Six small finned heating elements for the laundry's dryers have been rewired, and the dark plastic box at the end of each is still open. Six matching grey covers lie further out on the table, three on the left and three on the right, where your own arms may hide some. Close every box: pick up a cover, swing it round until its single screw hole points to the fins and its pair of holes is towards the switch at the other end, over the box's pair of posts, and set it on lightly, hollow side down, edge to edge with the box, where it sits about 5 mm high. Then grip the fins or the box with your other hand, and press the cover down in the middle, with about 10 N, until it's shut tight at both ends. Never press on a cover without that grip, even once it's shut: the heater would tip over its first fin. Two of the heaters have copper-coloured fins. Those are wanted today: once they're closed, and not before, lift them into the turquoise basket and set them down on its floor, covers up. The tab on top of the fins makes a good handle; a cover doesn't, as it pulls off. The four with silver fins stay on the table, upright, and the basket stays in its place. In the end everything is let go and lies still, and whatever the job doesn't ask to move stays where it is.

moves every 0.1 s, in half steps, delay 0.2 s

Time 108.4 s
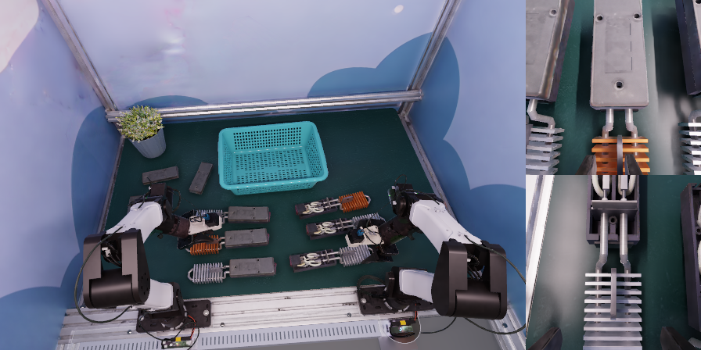C555 R564724334450586491484501599074 L456724348566575504504501400023

L501518488
L501518486494500500500
L501516484492500499500
L501516484492500499500
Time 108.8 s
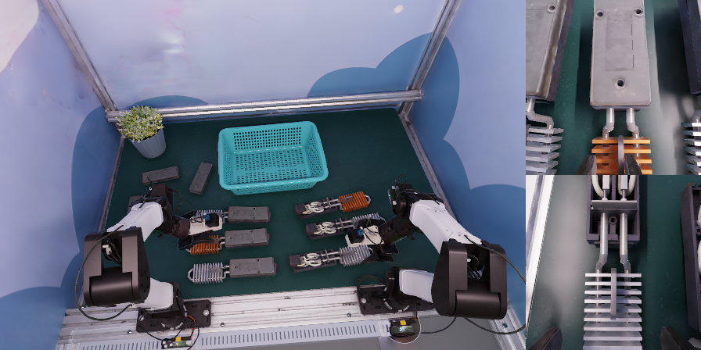C555 R564724334450586491484501599074 L456725348566575504504502400023

L501512488494500500500
L501508492
L500504496
hold
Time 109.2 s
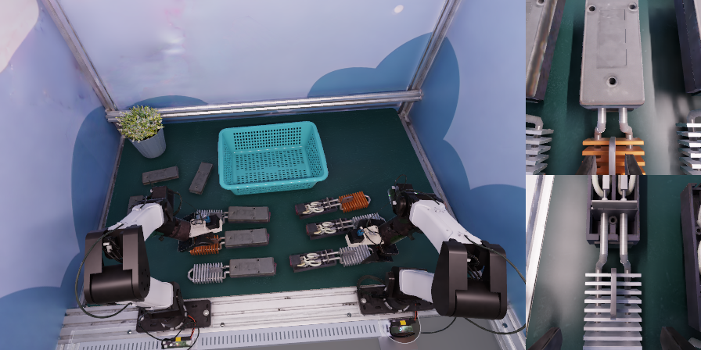C555 R564724334450586491484501599074 L456726347566575502504499400023

hold
hold
L500500500500500500478
L500500500500500500478
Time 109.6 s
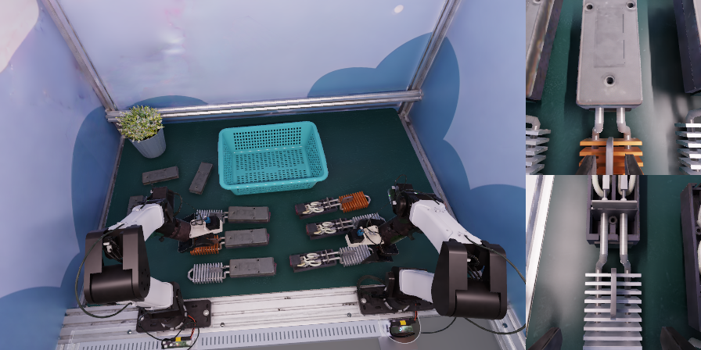C555 R564724334450586491484501599074 L456727346566575502504499400023

L500500500500500500493
hold
hold
hold
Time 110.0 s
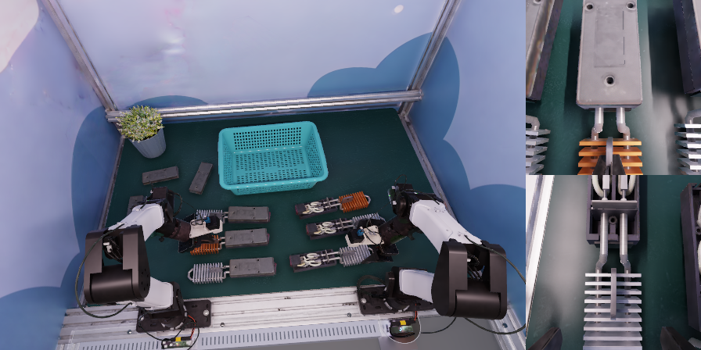C555 R564723334450586491484501599074 L456726346566575502505498400004

L508476493496502500497
L519450485492502499497
L533412488492500499497
L544374497
L553346521504492492497
L558340536507488490497
L561350552503486490497
